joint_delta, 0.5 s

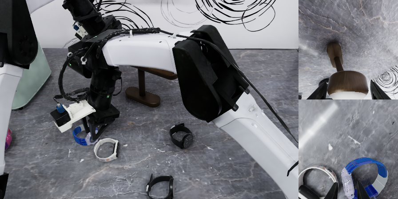R joints 55 147 132 -68 -19 -77, 251 160 42, -20 28 -94, 73 68 5, 28. L joints -14 134 131 -73 25 -72, 477 122 151, 11 -46 -88, 81 -47 35, 64. Camera -198 -20 541, 76 5 -65, 5 -100 -2

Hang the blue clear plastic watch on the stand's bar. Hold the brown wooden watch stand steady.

R502502494509498501478 L500500494505500500478
